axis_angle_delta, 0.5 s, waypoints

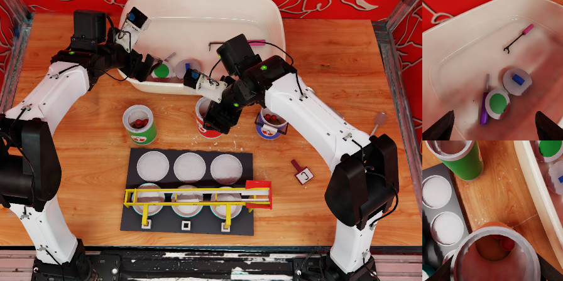R 361 -5 124, 11 44 -89, 94 -34 -5, 76. L 522 169 135, 59 -52 -62, -66 -75 1, 87. Camera -12 18 860, 38 -3 -93, 1 -100 3

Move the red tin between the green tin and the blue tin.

right position: 0.8 1.2 -1.6; rotation: 0.53 -0.82 -0.22 3.7; gripper: 3.5
left position: 0.0 0.0 0.0; rotation: 0.37 -0.24 0.90 0.7
